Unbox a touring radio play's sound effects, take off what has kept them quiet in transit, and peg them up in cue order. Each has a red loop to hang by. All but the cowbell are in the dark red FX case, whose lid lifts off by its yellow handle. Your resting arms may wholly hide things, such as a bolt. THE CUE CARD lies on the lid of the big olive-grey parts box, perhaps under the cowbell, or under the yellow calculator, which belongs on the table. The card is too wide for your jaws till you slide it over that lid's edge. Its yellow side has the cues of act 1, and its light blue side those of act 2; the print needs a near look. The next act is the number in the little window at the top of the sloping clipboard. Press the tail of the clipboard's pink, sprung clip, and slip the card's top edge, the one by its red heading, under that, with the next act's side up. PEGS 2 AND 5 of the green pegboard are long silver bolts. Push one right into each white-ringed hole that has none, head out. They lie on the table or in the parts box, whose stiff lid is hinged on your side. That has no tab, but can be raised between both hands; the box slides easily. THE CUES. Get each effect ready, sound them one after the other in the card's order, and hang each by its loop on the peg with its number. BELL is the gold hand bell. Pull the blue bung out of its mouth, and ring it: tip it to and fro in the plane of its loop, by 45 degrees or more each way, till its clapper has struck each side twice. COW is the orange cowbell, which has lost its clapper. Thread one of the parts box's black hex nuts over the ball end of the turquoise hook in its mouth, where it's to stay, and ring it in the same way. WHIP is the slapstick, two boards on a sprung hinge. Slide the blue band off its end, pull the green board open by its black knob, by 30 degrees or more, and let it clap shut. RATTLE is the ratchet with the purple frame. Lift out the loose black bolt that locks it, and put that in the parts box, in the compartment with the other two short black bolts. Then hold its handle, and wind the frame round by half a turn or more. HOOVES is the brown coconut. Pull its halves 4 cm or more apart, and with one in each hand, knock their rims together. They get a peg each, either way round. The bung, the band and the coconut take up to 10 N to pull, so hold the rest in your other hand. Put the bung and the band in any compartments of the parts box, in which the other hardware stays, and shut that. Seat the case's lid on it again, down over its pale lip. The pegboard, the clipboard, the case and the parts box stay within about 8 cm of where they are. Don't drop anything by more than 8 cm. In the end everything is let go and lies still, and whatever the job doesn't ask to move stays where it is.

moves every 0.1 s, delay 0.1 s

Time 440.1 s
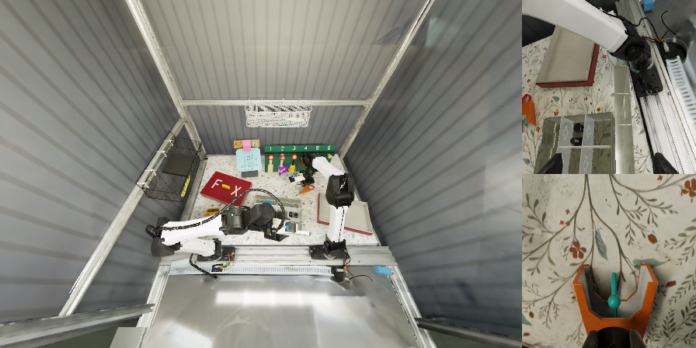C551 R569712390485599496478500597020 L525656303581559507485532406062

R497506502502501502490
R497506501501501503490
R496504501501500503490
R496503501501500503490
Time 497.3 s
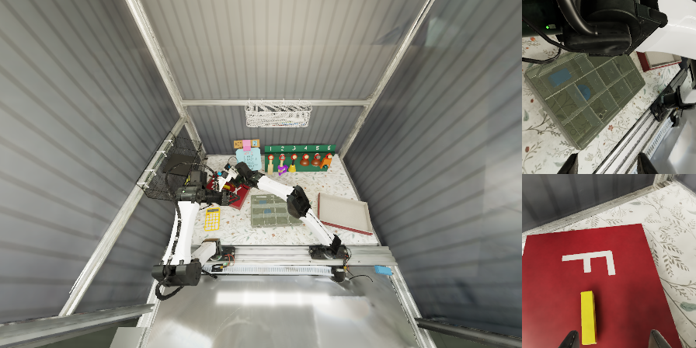C551 R443696391424550541545495589045 L468654338578557527562441448040

R487510490499493499500
R487508492500493500500
R488510491499494499500
R488510491499494499500
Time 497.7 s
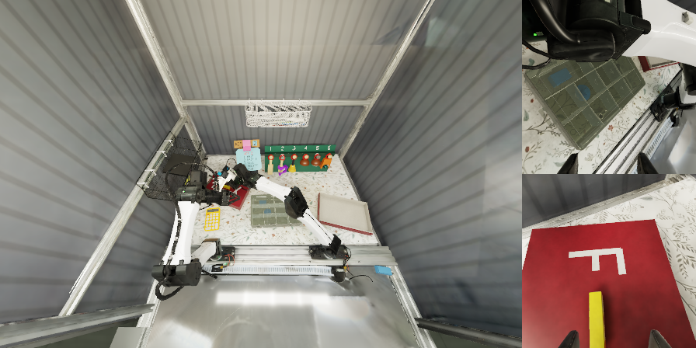C551 R441699390423551537541496591045 L468654338578557527562441448040

R488510491499494499500
R489510490499494499500
R489510491499494499500
R491507491500495499500
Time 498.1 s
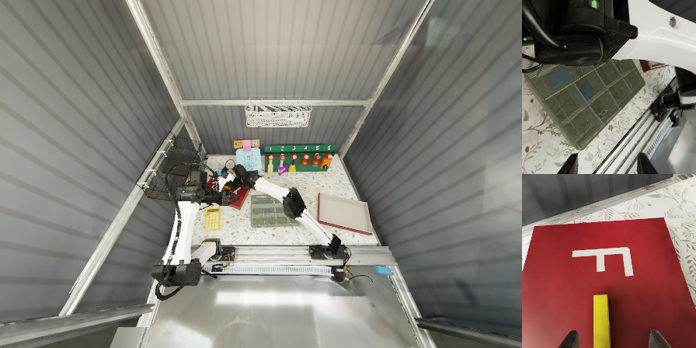C551 R439701390422552535539497592045 L468654338578557527562441448040

R493505492500496499500
R495503492500496499500
R495503493500496499500
R496502493500496499500
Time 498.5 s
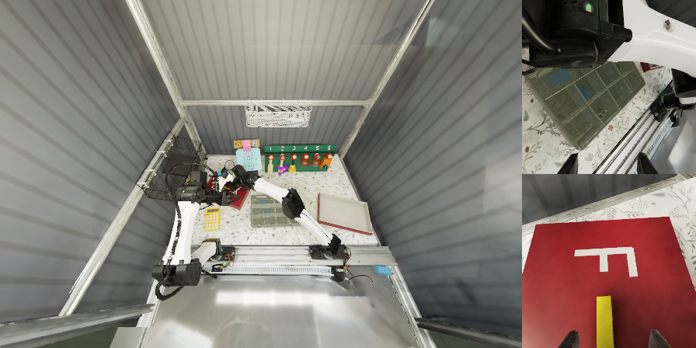C551 R438702389422552534538497592045 L468654338578557527562441448040

R496502493500497499500
R496502494
R497502495
R498502498
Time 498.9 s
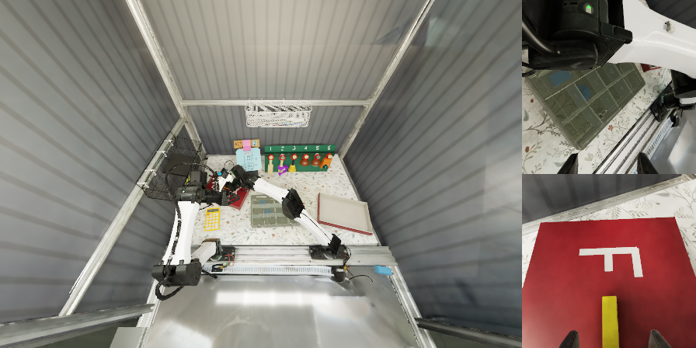C551 R437702388421552533536496593045 L468654338578557527562441448040

hold
hold
hold
hold
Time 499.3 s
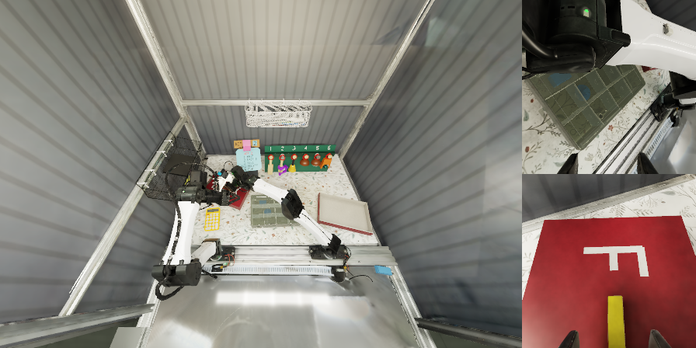C551 R437703387421553532535496594045 L468654338578557527562441448040

R501499501
hold
R501499501
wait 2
R499508502
R497515504
R497517504
R497522504499500500500
R498522503
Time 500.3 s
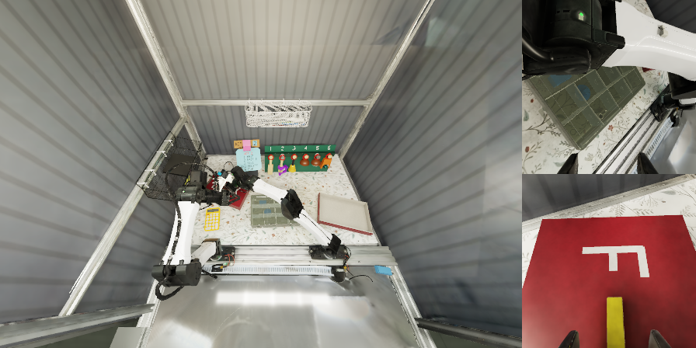C551 R436705387421553532535496594045 L468654338578557527562441448040

R498518503
R498515503
R498515502
R499517502
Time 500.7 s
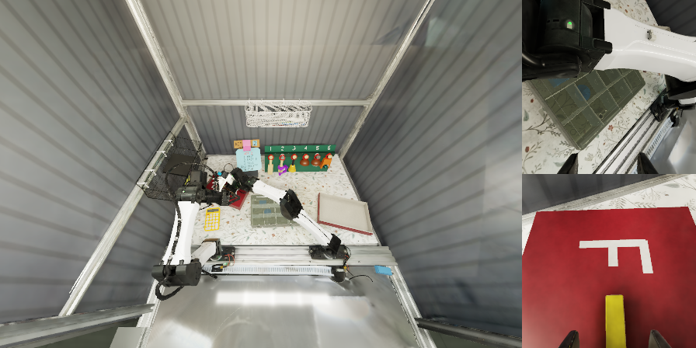C551 R436708388421552532535496594045 L468654338578557527562441448040

R500519501
R500519502
R500516502
R500511502
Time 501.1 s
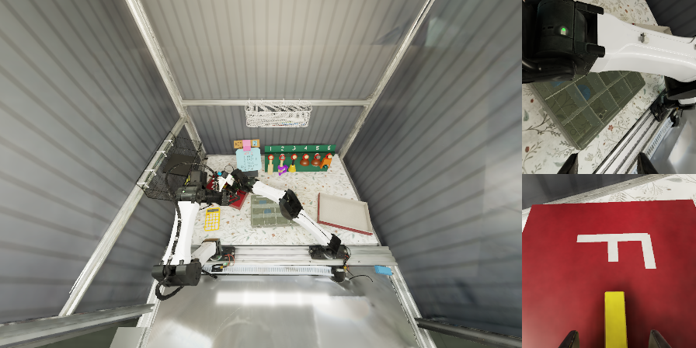C551 R436711388421553531535496594045 L468654338578557527562441448040

R500508501
R500508501
R501508501
R501508501
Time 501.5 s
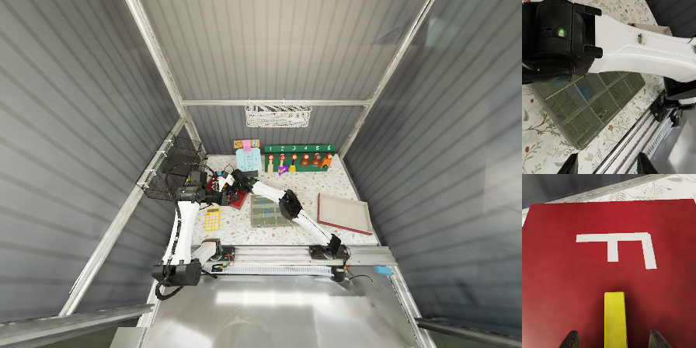C551 R435712388421552532535496594045 L468654338578557527562441448040

R501508500499499500460
R500505500500499500460
R500504500500500500477
R500503500500500500488
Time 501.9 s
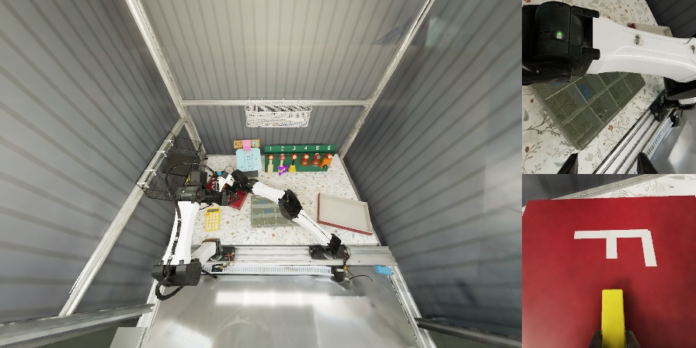C551 R435713388421552531534496594014 L468654338578557527562441448040

R500503500500500500487
R500503500499500500487
R500503499
R500503499
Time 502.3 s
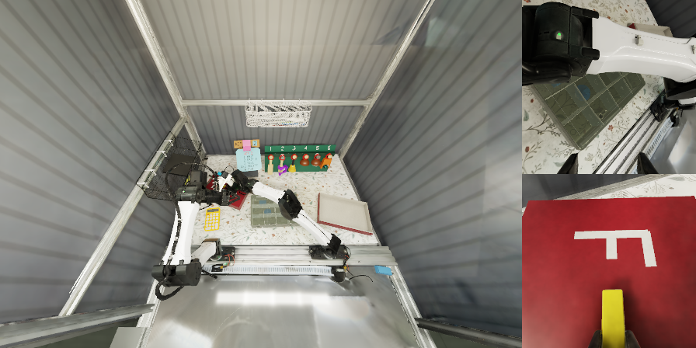C551 R435713388420552531534496594014 L468654338578557527562441448040

R501503499
R501503499
R501503499
R501503499
R501503499
R501503499
R501503499
R501503499
R501503499
R501503499
R501503499
R501493499
R501482499
R502470498
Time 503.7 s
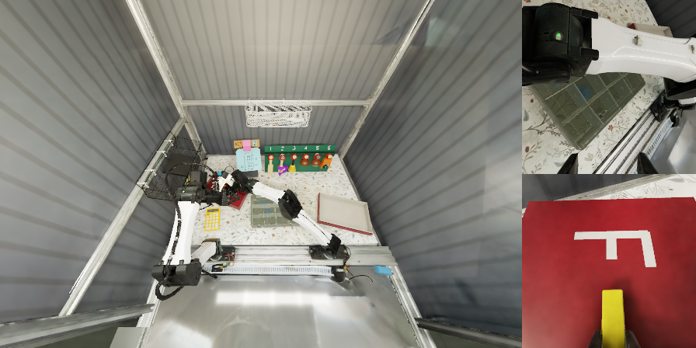C551 R435713388420552531534497594014 L468654338578557527562441448040

R503460498
R505449497
R506440498503500501490
R508440498505501502490
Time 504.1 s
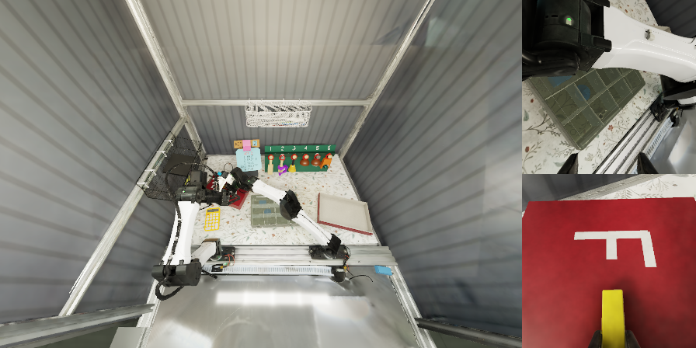C551 R437707386422556527534501594014 L468654338578557527562441448040

R509442498506501503490
R515454495506503503490
R519447495508504505490
R524438493510506507490
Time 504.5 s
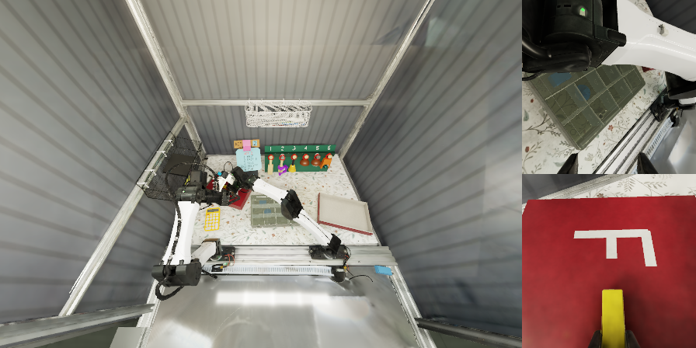C551 R440708383425561525534503594014 L468654338578557527562441448040

R525440494511508508490
R529442494512510509490
R532442494512511510490
R522441500513510510490
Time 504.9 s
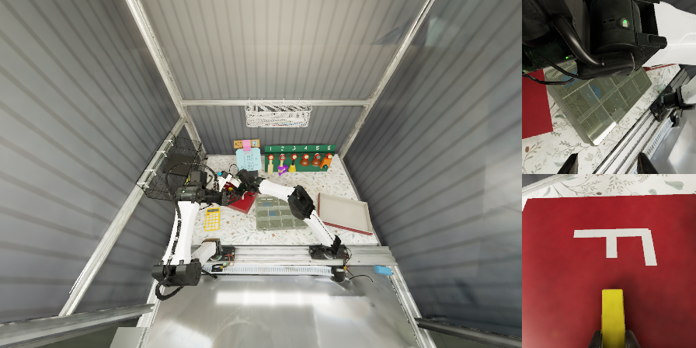C551 R452707377428563528538503592014 L468654338578557527562441448040

R521441500513510510490
R523442498514510510490
R526445495513510509490
R528444492513510509490
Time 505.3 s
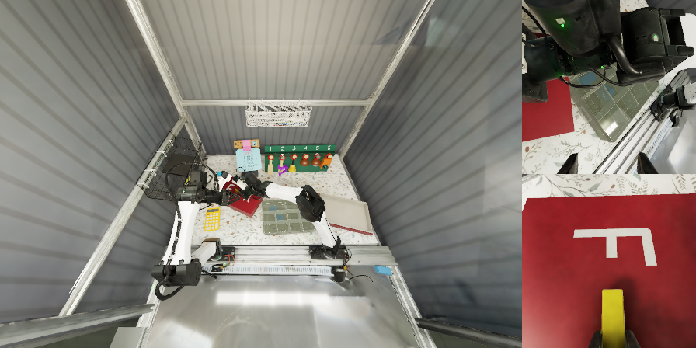C551 R464706372431564534547502588014 L468654338578557527562441448040

R527443492513511510490
R529445491513511510490
R532447491513512509490
R537453492512513507490
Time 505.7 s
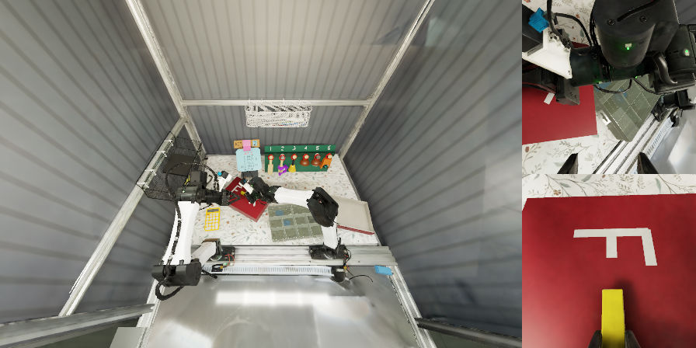C551 R472702367432561540552502585014 L468654338578557527562441448040

R538459494511514505490
R541463496511516504490
R541464498511517505490
R536462499511516506490
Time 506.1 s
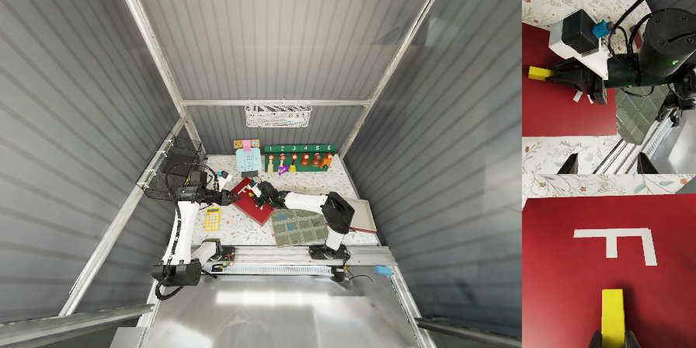C551 R487701361439561550563500578014 L468654338578557527562441448040

R536459503511518506490
R538458506512520507490
R535460506511519506490
R539463507511521505490
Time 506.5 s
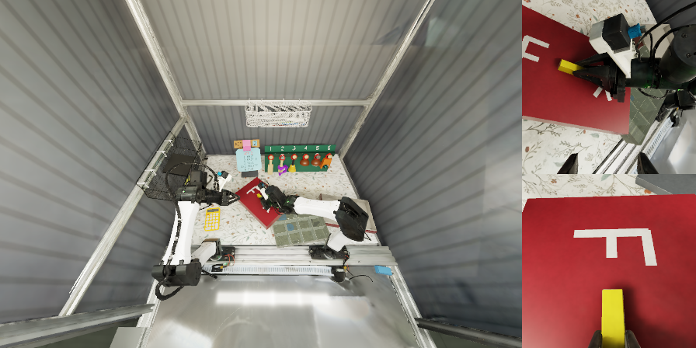C551 R498699359446561558572498569014 L468654338578557527562441448040

R541465508511523505490
R539467508510521504490
R543468508510522503490
R545467508510524503490
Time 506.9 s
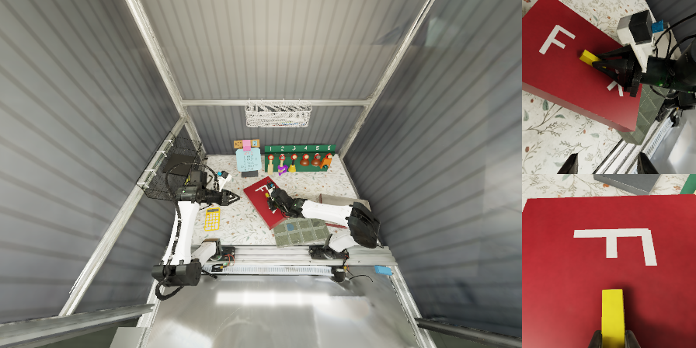C551 R509697359457560568583497556014 L468654338578557527562441448040

R544469508510522503490
R547471508510524502490
R550472509510525502490
R546473508510523502490
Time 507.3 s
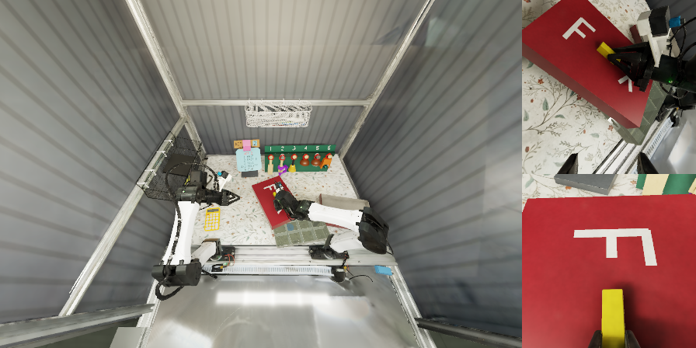C551 R521695359471559575593496538014 L468654338578557527562441448040

R550473508510524501490
R554473508510526501490
R548475508509523500490
R551476506509525500490
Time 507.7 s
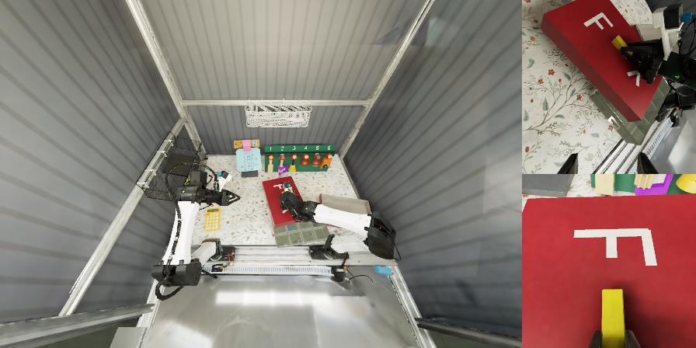C551 R532694359484558580597496522014 L468654338578557527562441448040

R554477505509527499490
R546477505509523499490
R548477504510525498490
R550477503510527498490
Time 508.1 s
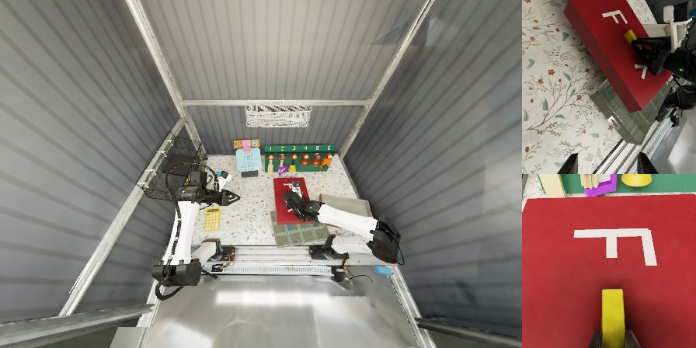C551 R543694359501559581600496502014 L468654338578557527562441448040

R556476502510530498490
R558474502510532498490
R557471502511533498490
R556468502511532497490
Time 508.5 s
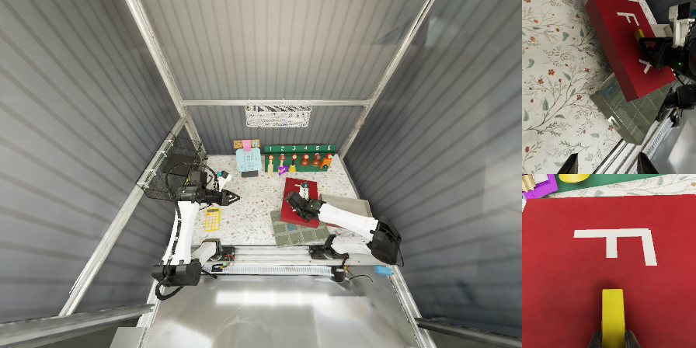C551 R558695358525560576596494473014 L468654338578557527562441448040

R555469502511532496490
R556471501510531495490
R555472499510531494490
R554472499510530493490
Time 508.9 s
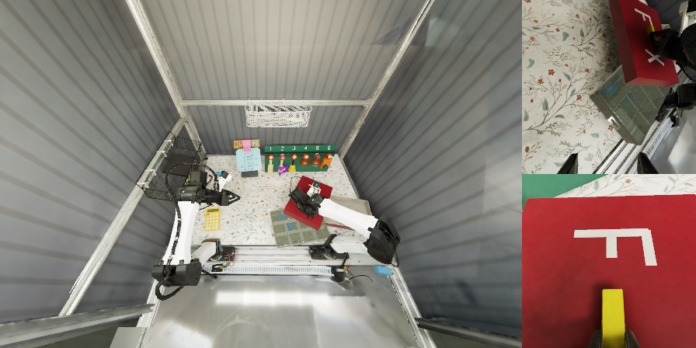C551 R572694358547560565583495445014 L468654338578557527562441448040

R553472498509529492490
R553472498509528491490
R552472497508527491490
R551472495508527490490
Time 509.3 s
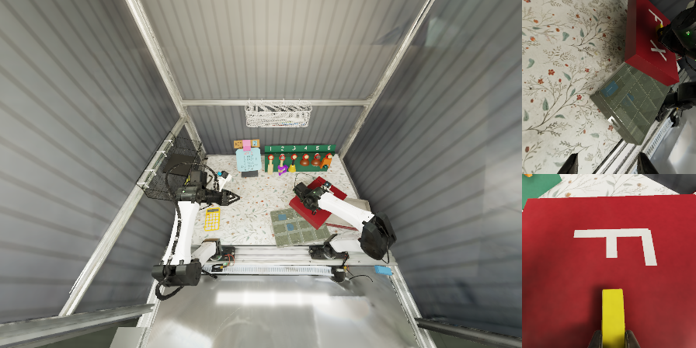C551 R586694358564560547562495422014 L468654338578557527562441448040

R548472494507526490490
R547473492506525489490
R545473490505525489490
R544474489504524488490
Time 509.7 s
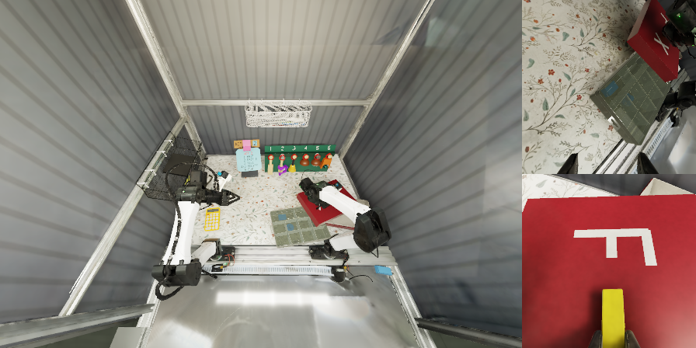C551 R597694356575560529539495408014 L468654338578557527562441448040

R543474488503524488490
R543475487502523488490
R542474486501523489490
R541475486500522489490
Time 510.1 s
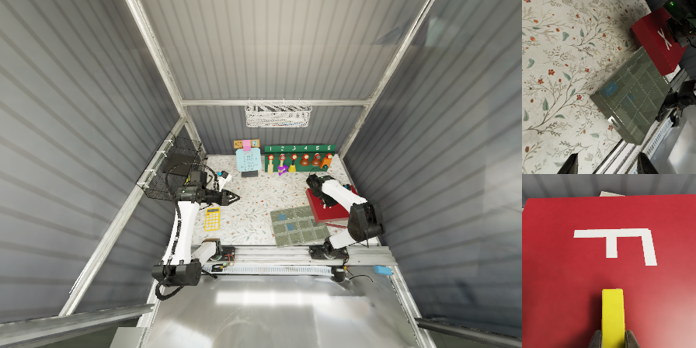C551 R608694353581558505510495401014 L468654338578557527562441448040

R539476486500521490490
R537477485498520490490
R530484487498515491490
R523491489497510492490
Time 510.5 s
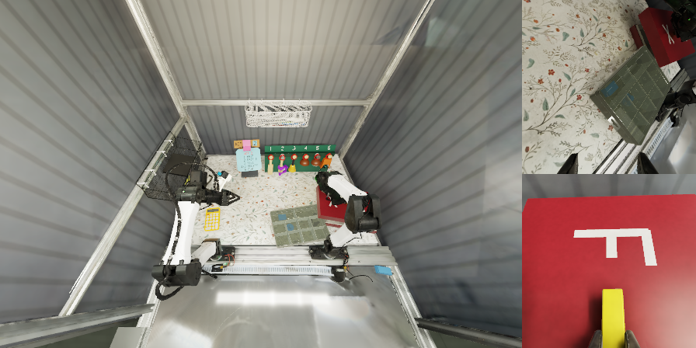C551 R620694350581556481479497402014 L468654338578557527562441448040

R514497492497503493490
R509499494496499493490
R507500495496497493490
R507498497497497494490
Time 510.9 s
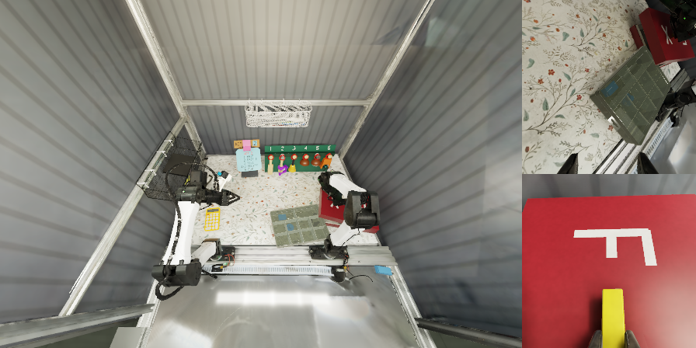C551 R622697348580556476474497404014 L468654338578557527562441448040

R507496498497496494490
R507497499498496494490
R507499499498497494490
R507500500499497493490
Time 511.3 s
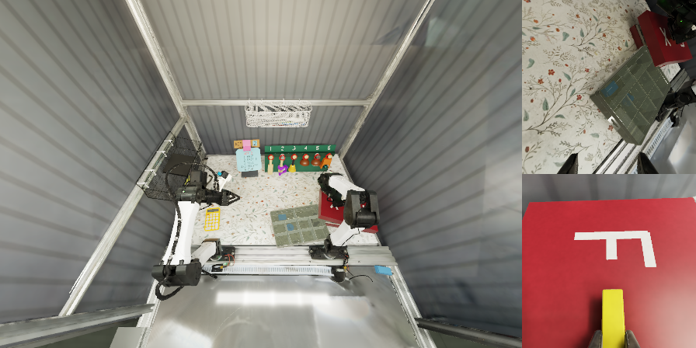C551 R622700347580555476474495403014 L468654338578557527562441448040

R507501500499497493490
R506499501500497493490
R506498502501498494490
R505498502501498495490
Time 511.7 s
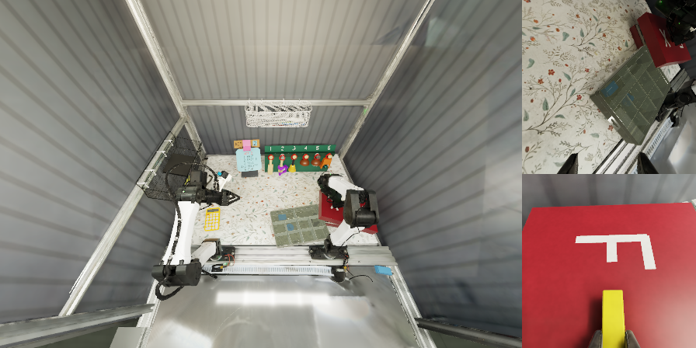C551 R623701347580554475475493403014 L468654338578557527562441448040

R505498502501498495490
R505498502501498495490
R505498503501498495490
R505498503501498495490
R505498503501498495490
R505498503501498495490
R505498503501498495490
R505498502501498495490
R505498503502498495490
R505498503502498495490
R505498503501498495490
R505490503501498495490 L514507498500502504540
R505482503501498495490 L527514496500504509540
R505482503502498495490 L524514497501503509529
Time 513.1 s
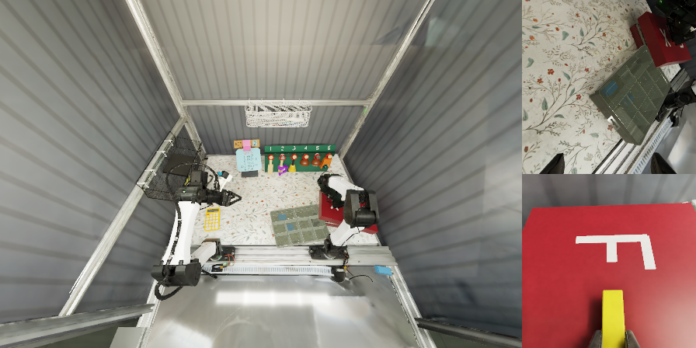C551 R623701347581554475475493403014 L473655336578559522560441446079

R505475503502498495490 L522515503502499510509
R505469502501498495490 L522517509503497512505
R505467502501498495490 L524516507503499511500
R505470499499497494490 L526517509503498512500
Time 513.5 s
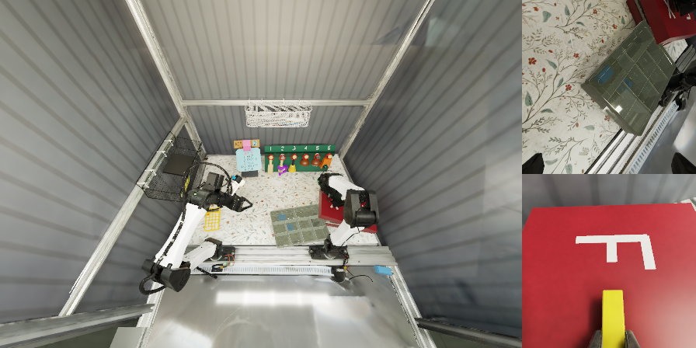C551 R622699349580555476474497404014 L483660331573567514560447440087

R506473495497497494490 L527520513504496513500
R506475495496496494490 L532521511504498514500
R506475496497496494490 L534521510505498514500
R507475496497496494490 L534520512505498514500
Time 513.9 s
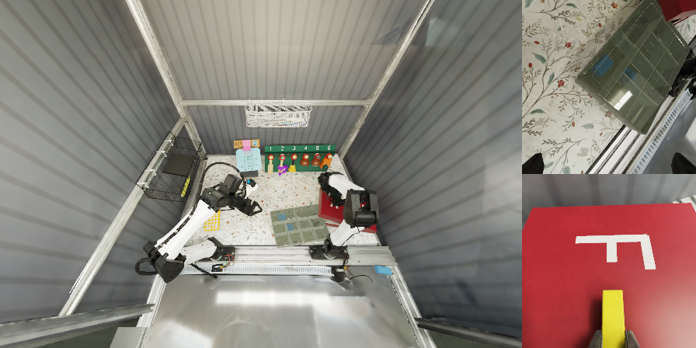C551 R622699349579556476473497404014 L492666330565575510563454437087

R507475496497496494490 L536517513507498513500
R507476497497496494490 L528507514508497509500
R506481497496496494490 L530504513508498508500
R506488498496496494490 L532504512508499508500
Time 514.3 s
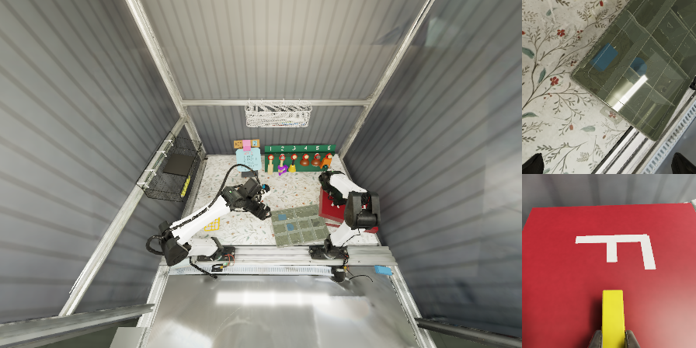C551 R623695348580555477474497404014 L502675329553585507566464434087

R504494499497497496490 L539508510507501510500
R503497500499498497490 L531508508506500508500
L530508508506500508500
L532508507506500509500
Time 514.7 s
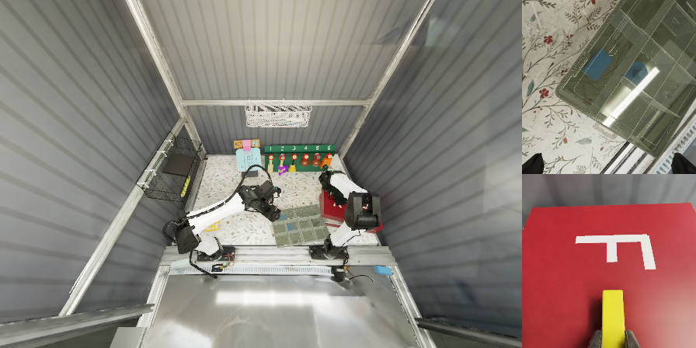C551 R624692348583551477476496403014 L512680329544590506566472430087

R499502499 L539511506506502511500
R499503499 L529511503505502510500
R499503499 L525513502505501511500
R500503499 L525513501505501513500
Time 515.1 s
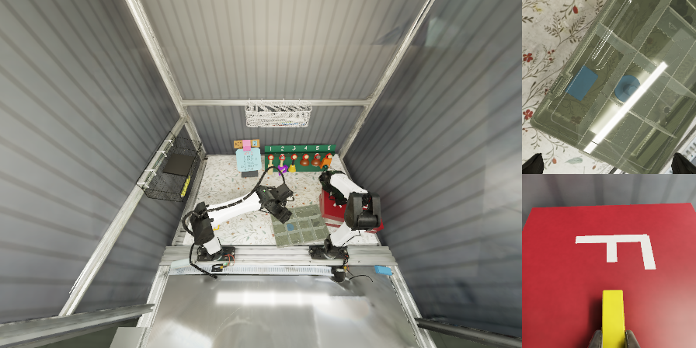C551 R624692348584550477476495403014 L525684328535593505564480426087

R500502500 L534514502505502514500
L524513501504502512500
L520516499503502513500
L519515499503502514500
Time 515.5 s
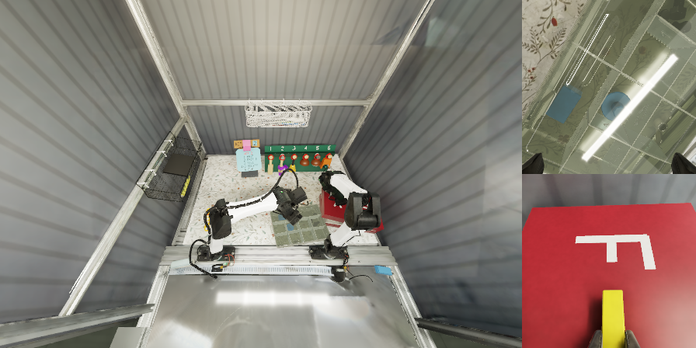C551 R624692347584550477476495403014 L535689327527596505562486423087

L520512502504502512500
L515520500504502512500
L508525498503502512500
L504528500504501510500
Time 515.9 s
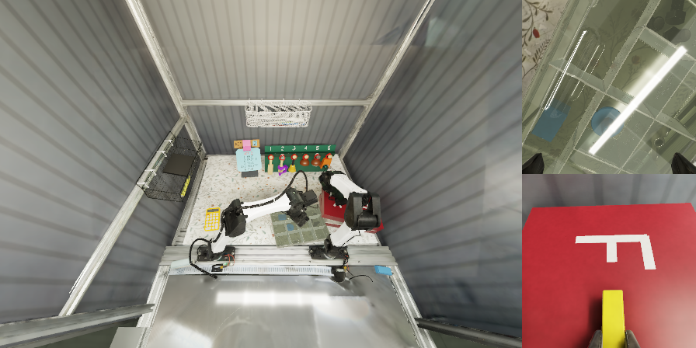C551 R624692348584550478476496403014 L544693327519598504561491421087

L501531503504500507500
L497529503504499505500
L497529504504499503500
L499525505504499502500
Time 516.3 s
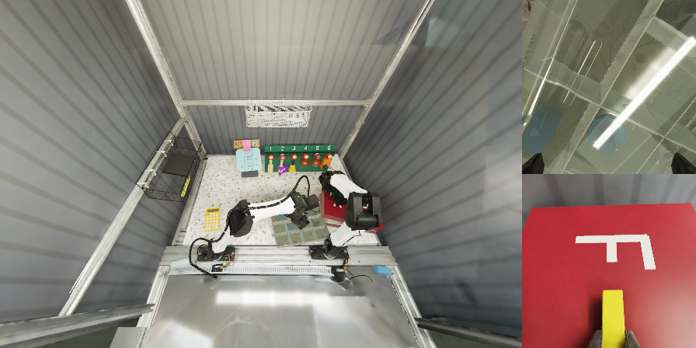C551 R624692348584550478476496403014 L544703326513599503560495420087

L501522505505499501500
L502514505505499501500
L502512504504499501500
L502512503503499501500
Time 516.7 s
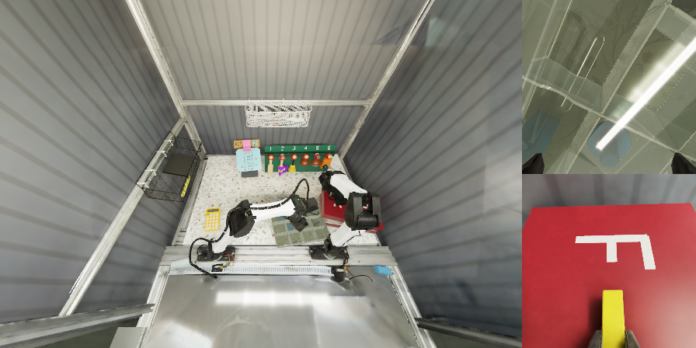C551 R624692348584550478476496403014 L544705326513599505560497420087

L502512503
L497512507502500501500
L491512511
L487512514502502501500
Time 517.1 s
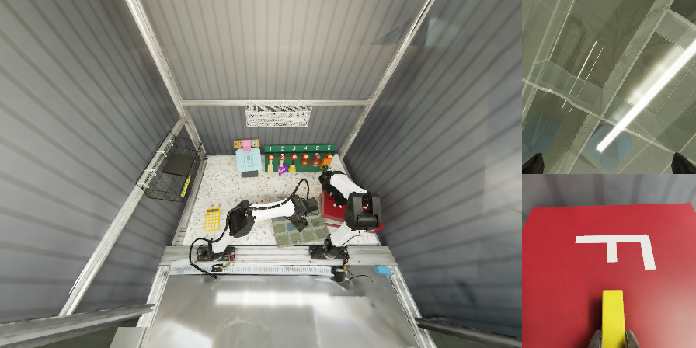C551 R624692348584550478476496403014 L544705326514599507560497420087

L482512518501502502500
L478512521501502504500
L475513521501502505500
L473513519500502506500
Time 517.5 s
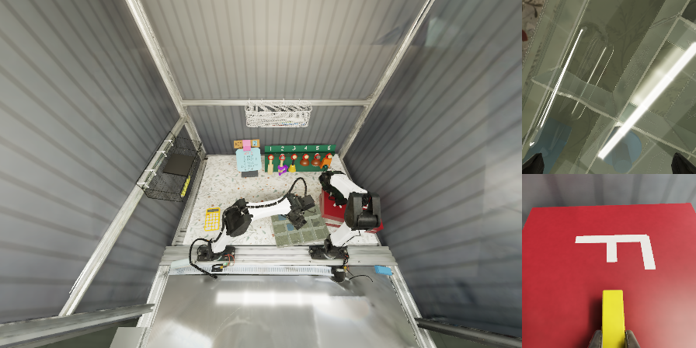C551 R624692348584550478476496403014 L542705330518598507558495418087

L472513516500502507500
L471513516499502507500
L469513515499502508500
L468513515499502508500
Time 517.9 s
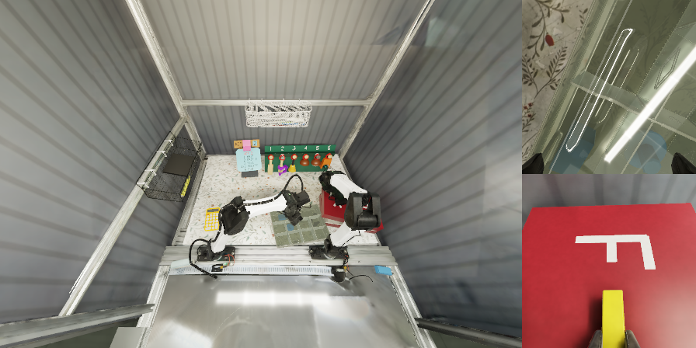C551 R624692348584550478476496403014 L538705336520598508555496417087

L468513514499502508500
L467513513498503508500
L468510512499503508500
L466509514501503509500
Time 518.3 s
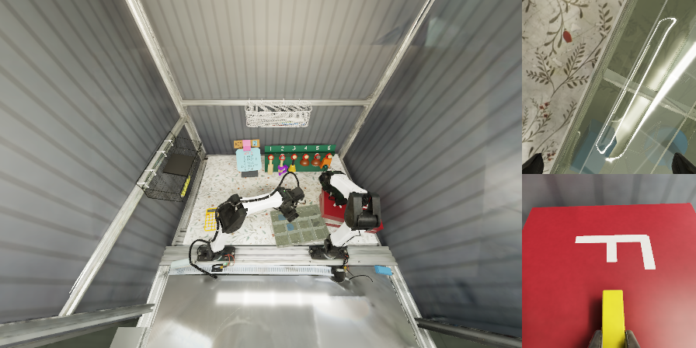C551 R624692348583550478476496403014 L535706339521598505554492416088

L464509515502503510500
L464509516502503510500
L463509516503503510500
L463508517503504511500
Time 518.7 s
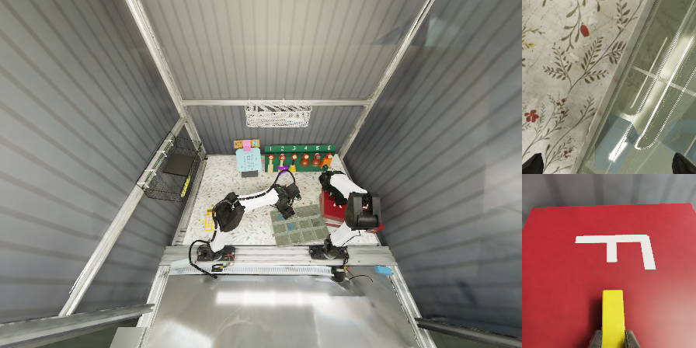C551 R624692348583550478476496403014 L530706343523597503551490415088

L463508517503504511500
L463508517503503511500
L462508516503503511500
L461508516503503511500
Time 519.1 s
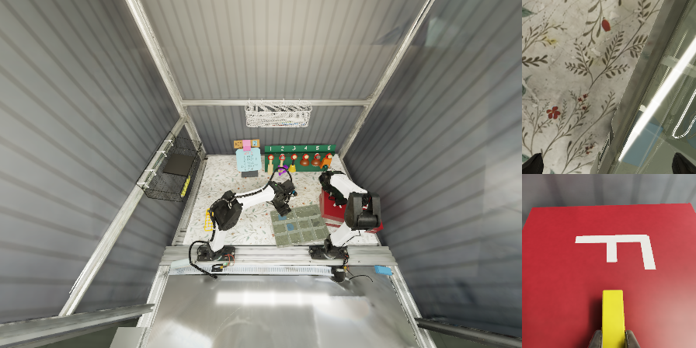C551 R624692348583550478476496403014 L526706347523597502549490413088

L462508516503503511500
L462508516503503511500
L463508516503503511500
L467508511503502511500
